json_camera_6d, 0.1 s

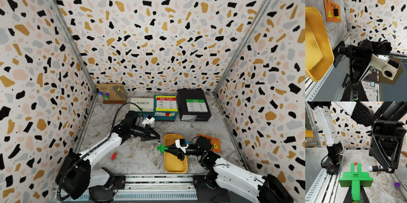R 75 258 683, -100 -1 4, 3 -78 62, 11. L 30 198 710, 95 29 9, 25 -59 -77, 9. Camera 905, 2 -63 -78
{"right": {"position": [0.075, 0.258, 0.683], "rotation": [-0.029, -0.625, -0.780, 0.032, -0.781, 0.624], "gripper": 0.011}, "left": {"position": [0.030, 0.198, 0.710], "rotation": [0.171, -0.753, 0.636, 0.248, -0.592, -0.767], "gripper": 0.009}}

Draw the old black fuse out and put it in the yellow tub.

{"right": {"position": [0.073, 0.261, 0.683], "rotation": [-0.034, -0.629, -0.776, 0.031, -0.777, 0.628], "gripper": 0.006}, "left": {"position": [0.027, 0.199, 0.717], "rotation": [0.187, -0.728, 0.659, 0.256, -0.612, -0.748], "gripper": 0.005}}
